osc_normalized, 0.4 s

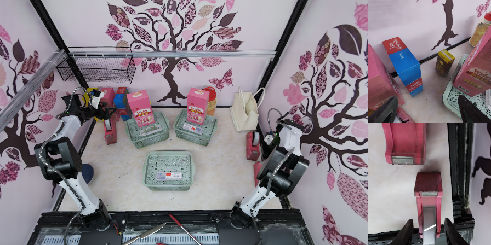R 250 -487 128, -7 1 -100, -19 -98 0, 41. L 529 351 238, 74 -53 -41, -57 -82 2, 79. Camera -128 -59 891, 64 -1 -77, -1 -100 0

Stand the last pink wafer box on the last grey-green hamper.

[0.000, 0.000, 0.000, 0.000, 0.000, 0.000, 0.09, 0.053, 0.212, -0.140, -0.014, -0.015, 0.467, -0.71]
